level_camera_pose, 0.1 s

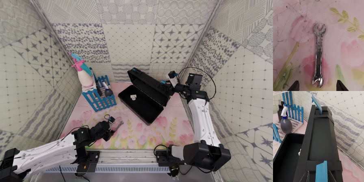R 188 444 428, -68 34 66, 65 -14 74, 22. L -191 717 204, 31 84 44, 81 0 -58, 49. Camera 802, 0 77 64, 100 0 0
R547611357432534566565486574022 L452679301531584544581500442049

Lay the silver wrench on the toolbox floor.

R547611357433534566565486574021 L453682302531584544582500442048
